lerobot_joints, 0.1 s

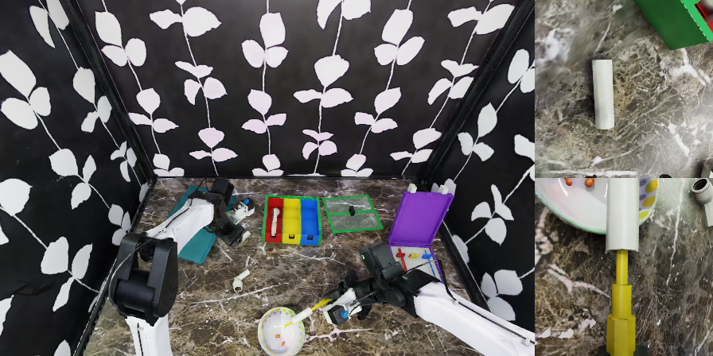R joints 27 73 38 -27 -34 -93, 207 -95 99, 10 68 -73, 76 42 49, 14. L joints -14 112 86 -50 10 28, 403 180 81, 17 -22 -96, -67 -74 5, 35. Camera -60 57 836, 70 2 -72, 2 -100 -1
{"right_j1.pos": 26.8, "right_j2.pos": 73.3, "right_j3.pos": 37.8, "right_j4.pos": -26.9, "right_j5.pos": -34.5, "right_j6.pos": -93.4, "right_grip.pos": 15, "left_j1.pos": -13.5, "left_j2.pos": 112.3, "left_j3.pos": 85.7, "left_j4.pos": -49.8, "left_j5.pos": 10.1, "left_j6.pos": 27.6, "left_grip.pos": 38}

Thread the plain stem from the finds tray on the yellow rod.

{"right_j1.pos": 26.8, "right_j2.pos": 73.3, "right_j3.pos": 37.8, "right_j4.pos": -26.9, "right_j5.pos": -34.5, "right_j6.pos": -93.4, "right_grip.pos": 0, "left_j1.pos": -13.4, "left_j2.pos": 113.0, "left_j3.pos": 87.3, "left_j4.pos": -47.6, "left_j5.pos": 9.5, "left_j6.pos": 28.4, "left_grip.pos": 39}
